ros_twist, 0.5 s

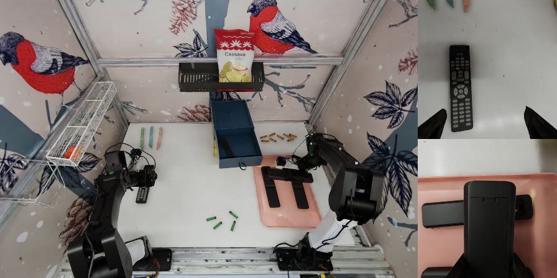R 322 -295 95, 5 44 -90, 100 -7 2, 48. L 291 333 137, 53 -19 -83, -9 -98 17, 90. Camera -116 53 880, 64 1 -77, 0 -100 -1

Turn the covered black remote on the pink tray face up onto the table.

right_twist: {linear: {x: -0.085, y: 0.018, z: 0.053}, angular: {x: 0.35, y: 0.09, z: -0.28}}
right_gripper: {position: 0.030}
left_twist: {linear: {x: -0.035, y: -0.071, z: 0.035}, angular: {x: -0.32, y: -0.12, z: -0.11}}
left_gripper: {position: 0.090}
